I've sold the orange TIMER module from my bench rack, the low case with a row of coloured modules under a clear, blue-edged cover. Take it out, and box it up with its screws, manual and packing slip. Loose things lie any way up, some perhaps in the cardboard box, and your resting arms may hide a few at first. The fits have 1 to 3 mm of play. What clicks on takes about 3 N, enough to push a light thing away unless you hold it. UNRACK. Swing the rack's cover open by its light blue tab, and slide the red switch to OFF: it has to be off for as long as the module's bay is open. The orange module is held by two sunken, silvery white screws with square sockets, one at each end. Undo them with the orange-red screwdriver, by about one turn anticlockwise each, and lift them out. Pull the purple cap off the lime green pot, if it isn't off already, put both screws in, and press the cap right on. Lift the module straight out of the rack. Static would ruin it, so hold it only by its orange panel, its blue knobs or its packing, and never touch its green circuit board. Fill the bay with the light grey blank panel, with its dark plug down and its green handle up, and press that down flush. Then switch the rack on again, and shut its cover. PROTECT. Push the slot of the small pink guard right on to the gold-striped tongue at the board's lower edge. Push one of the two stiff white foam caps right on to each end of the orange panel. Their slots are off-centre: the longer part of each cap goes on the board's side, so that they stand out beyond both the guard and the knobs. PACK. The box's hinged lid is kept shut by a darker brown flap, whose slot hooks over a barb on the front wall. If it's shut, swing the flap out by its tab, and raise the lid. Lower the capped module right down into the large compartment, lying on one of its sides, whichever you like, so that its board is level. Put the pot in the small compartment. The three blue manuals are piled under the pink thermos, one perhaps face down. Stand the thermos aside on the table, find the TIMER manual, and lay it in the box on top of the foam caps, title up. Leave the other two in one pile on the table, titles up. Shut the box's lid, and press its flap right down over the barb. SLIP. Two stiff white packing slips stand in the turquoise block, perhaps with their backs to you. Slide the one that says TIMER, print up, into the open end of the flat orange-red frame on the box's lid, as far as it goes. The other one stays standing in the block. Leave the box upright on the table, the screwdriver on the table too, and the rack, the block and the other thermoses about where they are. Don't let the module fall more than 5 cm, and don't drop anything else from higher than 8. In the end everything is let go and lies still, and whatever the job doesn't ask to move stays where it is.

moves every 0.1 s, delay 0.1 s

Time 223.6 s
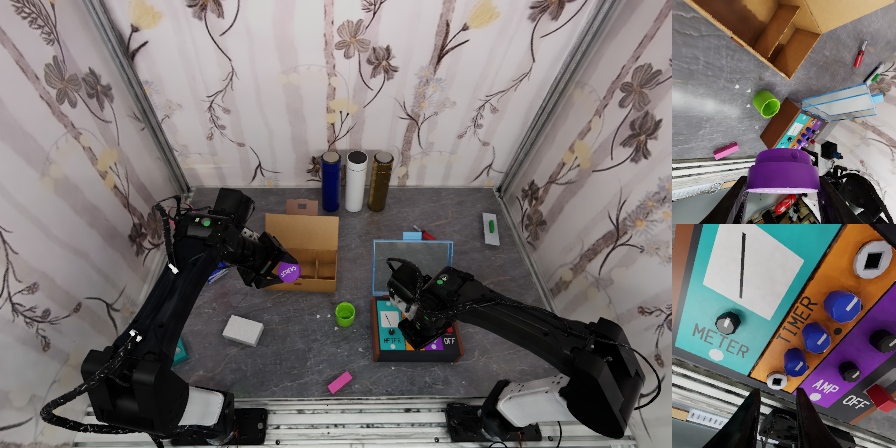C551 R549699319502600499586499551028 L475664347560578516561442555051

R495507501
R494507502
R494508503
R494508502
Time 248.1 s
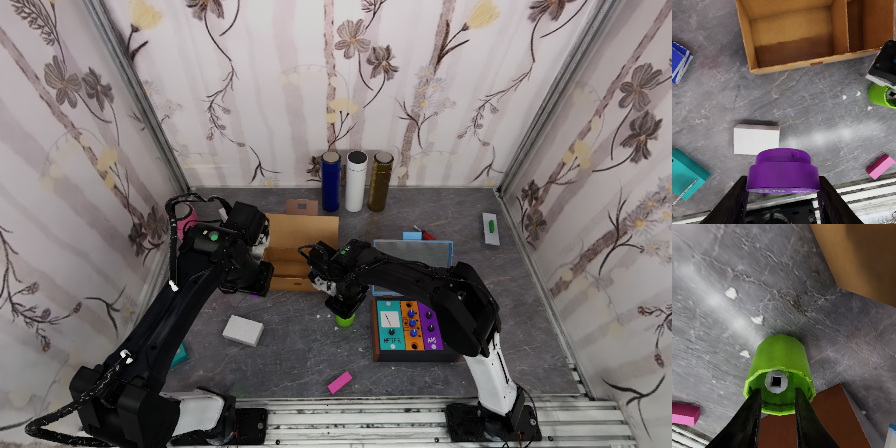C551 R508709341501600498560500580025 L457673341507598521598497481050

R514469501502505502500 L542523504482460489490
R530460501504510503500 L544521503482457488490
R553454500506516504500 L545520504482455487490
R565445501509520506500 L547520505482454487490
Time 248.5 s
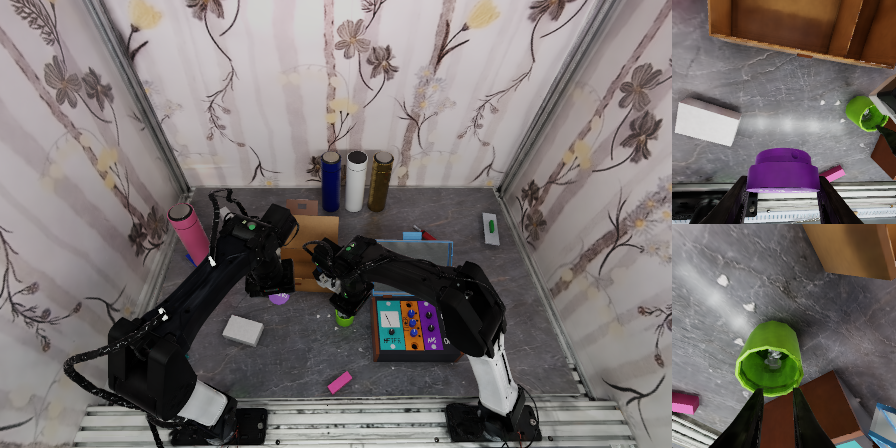C551 R513705341502600498563500577023 L470681341511599505598489516050

R569444502511523508500 L548521505481454487490
R569449502512523508500 L549521505481455487490
R569455501511523506500 L550521505480455487490
R569458499510523505500 L551521505480456487490
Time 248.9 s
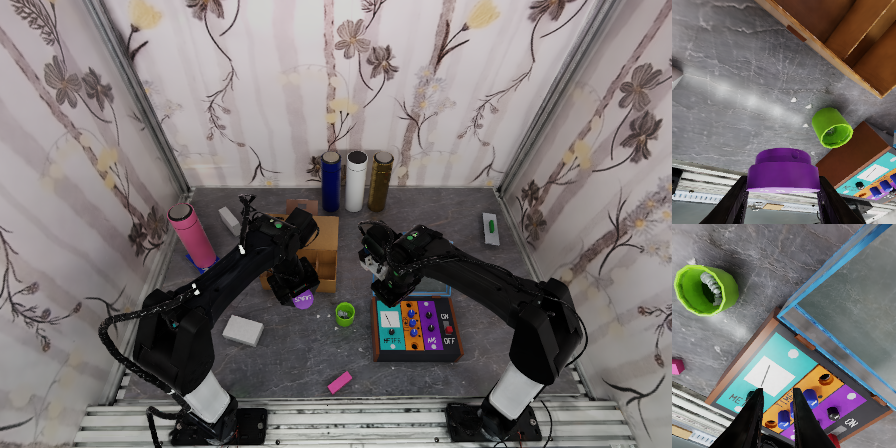C551 R537690342496600507579499561023 L483689342522597494581485557050

R569458499509523505500 L551522504479456487490
R571459498509522505500 L550524503478456487490
R565462496508520505500 L545524501478459488490
R557467494506516504500 L541523502479463489490
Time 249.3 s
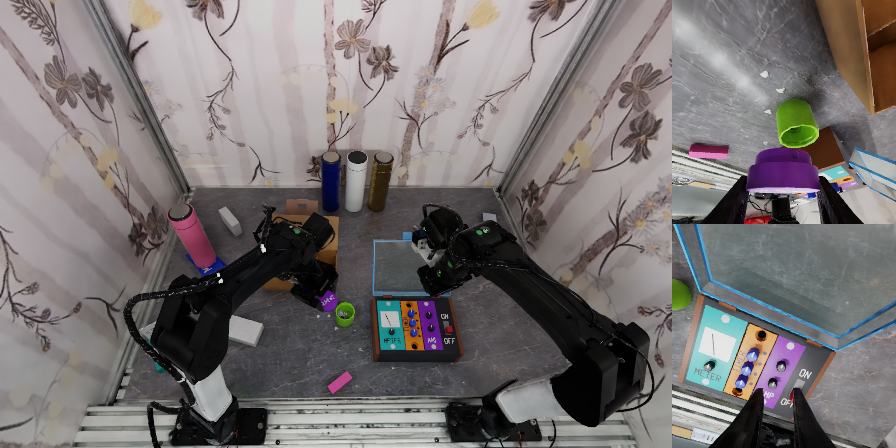C551 R563676344494598520594498534023 L499696343539592490546491588050

R533478493504508502500 L528515502485474492490
R512487493502502502500 L517509502490484495490
R498490495502498502500 L508505501493491498490
R496490497503498503500 L504506499495495499490
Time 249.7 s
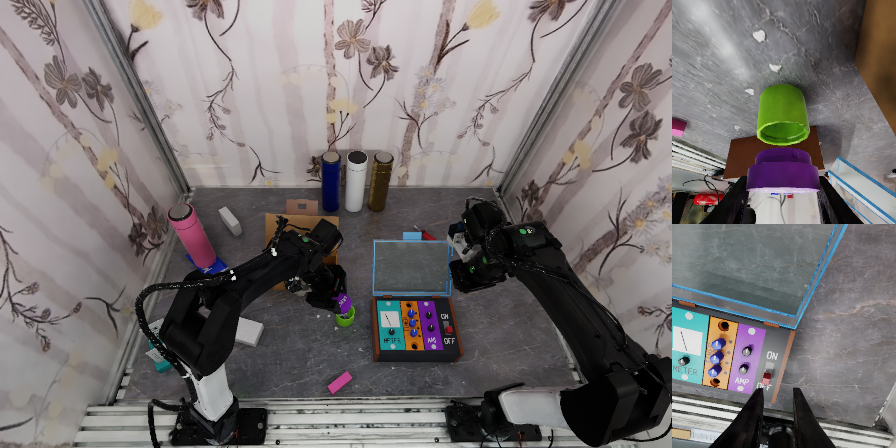C551 R573673343496598521597498525023 L505698344546588490528496596050

R496490498504498503500 L502506497495497500490
R496490499504499502500 L502507497495498500490
R496490499504499502500 L501507496496499500490
R497492500503499501500 L500505497497500500490
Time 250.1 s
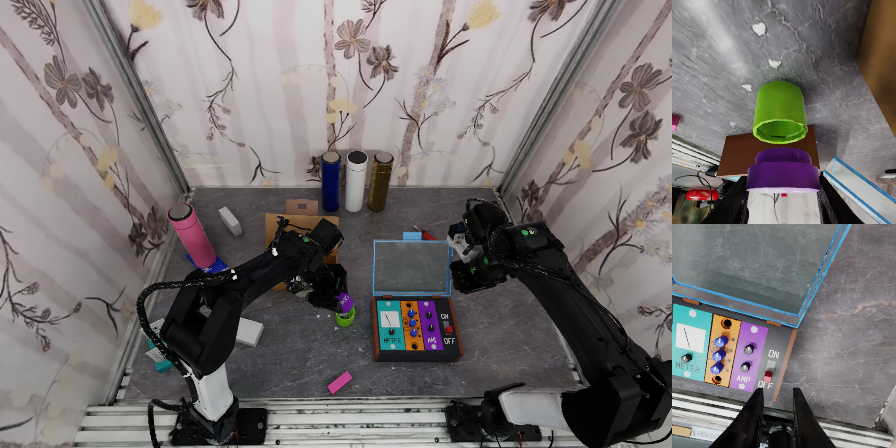C551 R572672342495598522597499526023 L506699344547588490524498597050

R498495501 L500502498
R499497502
hold
hold
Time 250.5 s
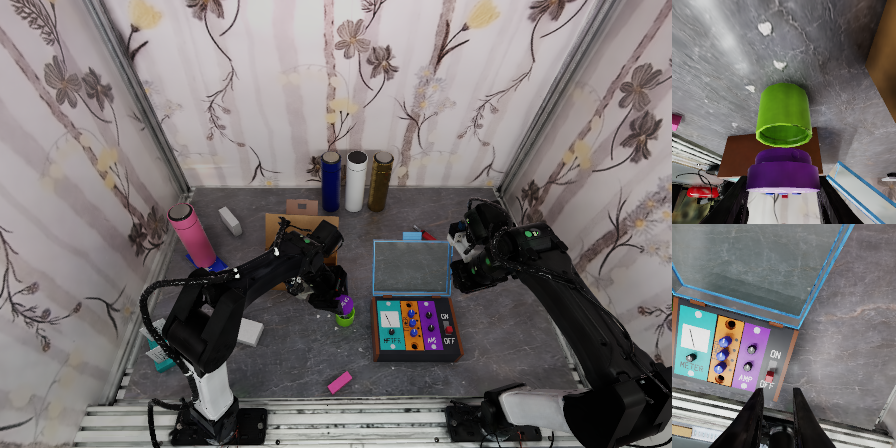C551 R572671342494597523596499527023 L506700343548587488524500597050

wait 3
L504501499
L507502499
L508502499
L506503501
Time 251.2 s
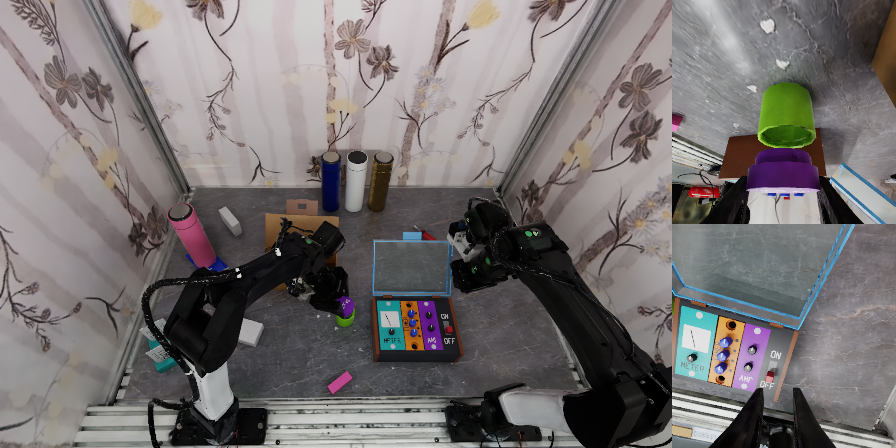C551 R572670342494597524596499527023 L507701342547587487525501597050

L504504504
L503506504
L502506503
L501507502
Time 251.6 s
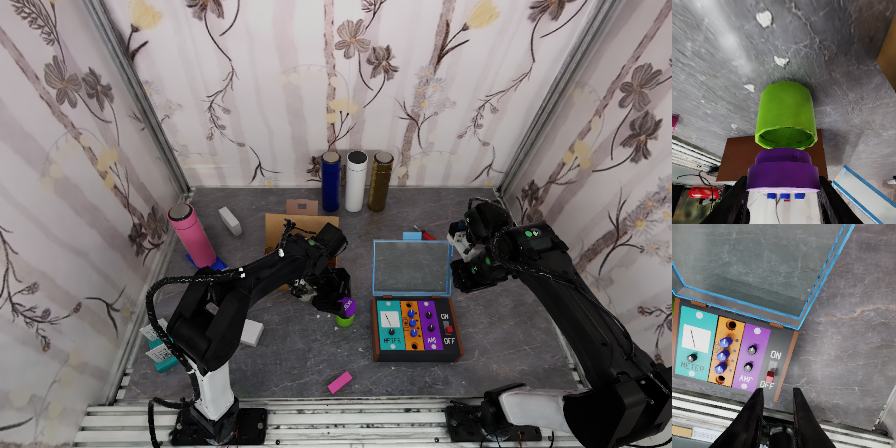C551 R572670342494597524596499527023 L508702342547587487525501597050

L501507502
L501505502
L500504501
L500502501
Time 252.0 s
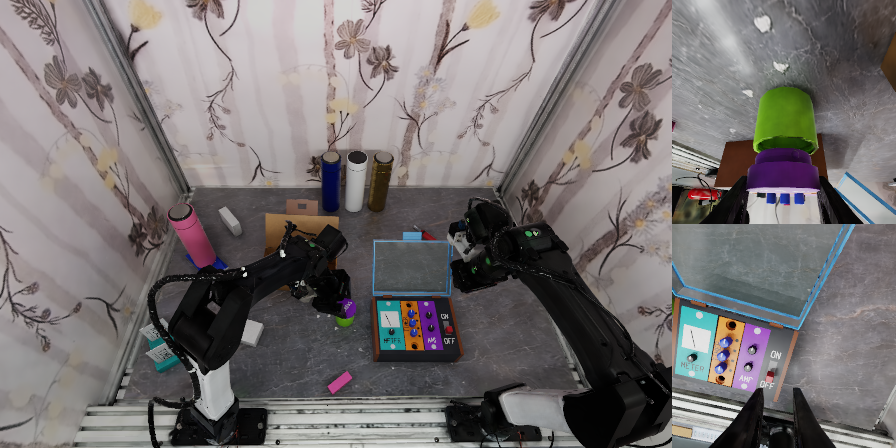C551 R572670342494597524596499527023 L508703343547587487525501597050

hold
hold
hold
L500502501
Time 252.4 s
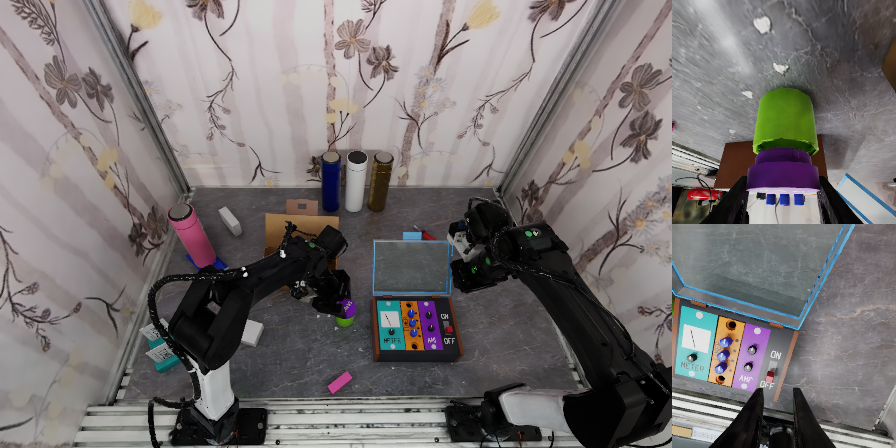C551 R572670342494597524596499527023 L508704342547587487525501597050

L500503501
L500505501
L500507502
L500506502
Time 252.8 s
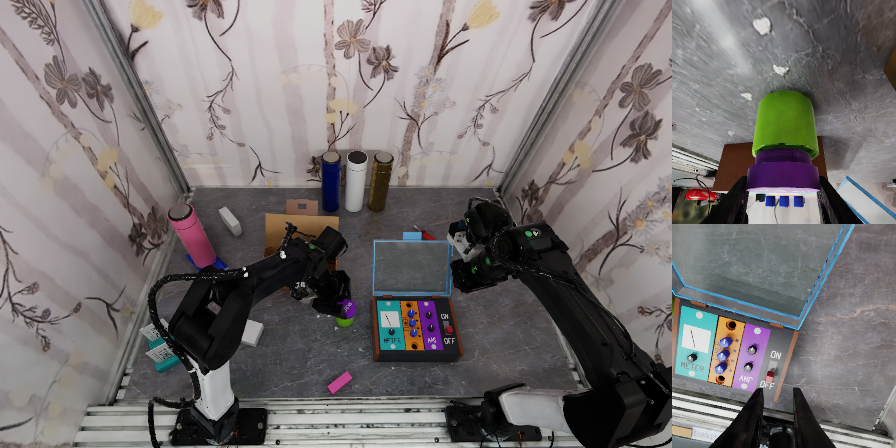C551 R572670342494597524596499527023 L509705342548587488524500597050

L499507501
L498508500
L498509500
L498509500
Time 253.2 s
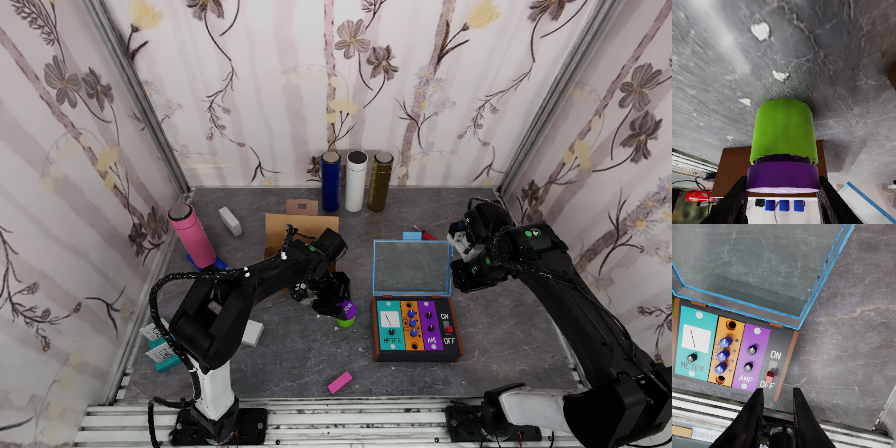C551 R572671342494597524596499527023 L508706342548587488524500597050

L498508500
L497509499
L495511498
L494513498
